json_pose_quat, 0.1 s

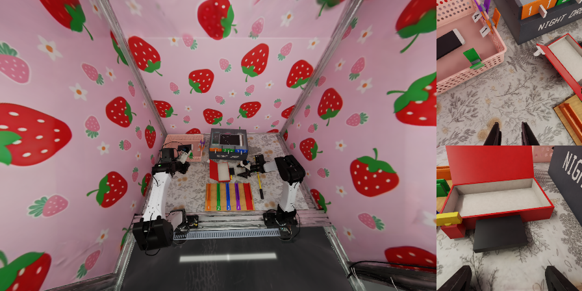R 337 -89 17, 9 93 -37, 99 -11 -4, 76. L 292 275 206, 56 -32 -77, -50 -87 -1, 22. Camera -119 87 893, 63 -2 -77, -3 -100 0
{"right": {"position": [0.337, -0.089, 0.017], "rotation": [0.387, -0.621, -0.545, -0.408], "gripper": 0.076}, "left": {"position": [0.292, 0.275, 0.206], "rotation": [0.085, 0.908, -0.244, 0.330], "gripper": 0.022}}

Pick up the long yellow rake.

{"right": {"position": [0.336, -0.088, 0.029], "rotation": [0.388, -0.613, -0.549, -0.416], "gripper": 0.078}}
